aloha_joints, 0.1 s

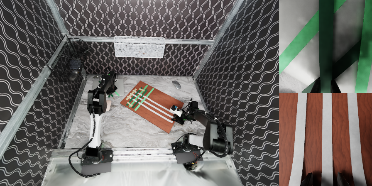R joints -17 70 25 -30 -32 -62, 219 -280 26, 36 44 -82, 76 -65 -2, 34. L joints -12 140 121 -62 -11 -46, 507 233 29, 19 17 -97, 58 -81 -3, 14. Camera -142 83 885, 59 -11 -80, -12 -99 4
[-0.215, 2.439, 2.109, -1.076, -0.198, -0.809, 0.16, -0.304, 1.222, 0.441, -0.528, -0.561, -1.086, 0.37]

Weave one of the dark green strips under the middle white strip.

[-0.215, 2.435, 2.091, -1.052, -0.183, -0.813, 0.08, -0.304, 1.222, 0.441, -0.528, -0.561, -1.086, 0.37]
